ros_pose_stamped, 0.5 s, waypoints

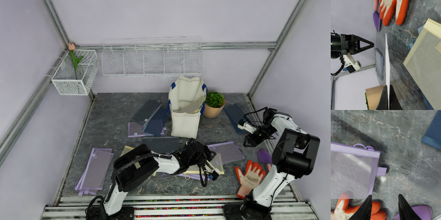R 321 -392 70, 4 24 -97, 54 -82 -18, 40. L 250 -185 97, 33 -85 -42, -14 40 -91, 3. Camera -109 70 900, 63 -2 -78, -2 -100 0
right_pose: {position: {x: 0.3213, y: -0.3925, z: 0.0697}, orientation: {x: -0.953, y: -0.275, z: -0.055, w: 0.112}}
right_gripper: {position: 0.0403}
left_pose: {position: {x: 0.2497, y: -0.1851, z: 0.0970}, orientation: {x: -0.150, y: 0.829, z: -0.529, w: 0.104}}
left_gripper: {position: 0.0025}

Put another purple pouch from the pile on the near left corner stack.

right_pose: {position: {x: 0.2851, y: -0.3622, z: 0.0929}, orientation: {x: -0.971, y: -0.133, z: -0.088, w: 0.177}}
right_gripper: {position: 0.0419}
left_pose: {position: {x: 0.1717, y: -0.0506, z: 0.1761}, orientation: {x: -0.307, y: 0.804, z: -0.464, w: 0.209}}
left_gripper: {position: 0.0000}
